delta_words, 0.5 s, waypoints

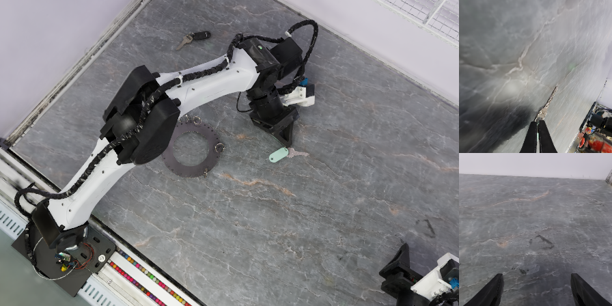R 378 707 -19, 48 45 76, 85 -1 -53, 72. L 130 749 241, 44 71 -55, 48 -70 -53, 2. Camera 769, 0 96 27, 100 0 0

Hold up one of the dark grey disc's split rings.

R left 2 up 2 away 1 ccw 1 close 58 L left 1 up 25 tipaway 1 close 2
